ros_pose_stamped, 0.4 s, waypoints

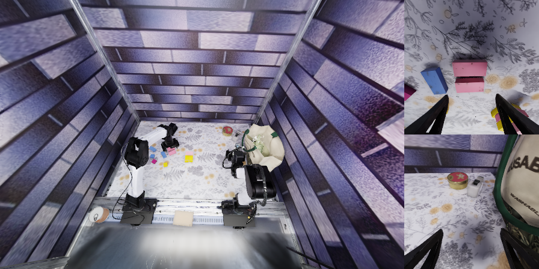R 369 -327 79, 89 -17 -43, -16 -98 7, 94. L 389 173 52, 0 0 -100, 44 -90 0, 80. Camera -126 -69 894, 63 0 -78, 2 -100 2
right_pose: {position: {x: 0.3693, y: -0.3275, z: 0.0792}, orientation: {x: 0.844, y: -0.049, z: 0.529, w: 0.072}}
right_gripper: {position: 0.0936}
left_pose: {position: {x: 0.3885, y: 0.1731, z: 0.0524}, orientation: {x: -0.975, y: -0.224, z: -0.001, w: 0.000}}
left_gripper: {position: 0.0804}

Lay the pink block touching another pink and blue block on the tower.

right_pose: {position: {x: 0.3694, y: -0.3275, z: 0.0793}, orientation: {x: 0.844, y: -0.050, z: 0.529, w: 0.072}}
left_pose: {position: {x: 0.3839, y: 0.1739, z: 0.0195}, orientation: {x: -0.972, y: -0.236, z: 0.006, w: 0.003}}
left_gripper: {position: 0.0798}
